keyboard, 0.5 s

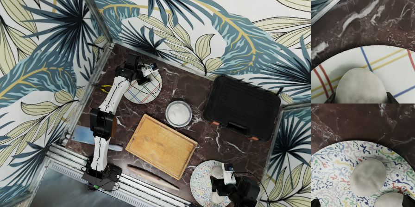R 333 821 -257, -4 97 25, 100 3 4, 90. L -39 883 302, 54 82 21, 35 1 -94, 55. Camera 909, 0 99 15, 100 0 0

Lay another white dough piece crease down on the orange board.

R> a20 r18 w14 i10 q5 j4 L> d4 r41 s7 k6 q2 l4 x11
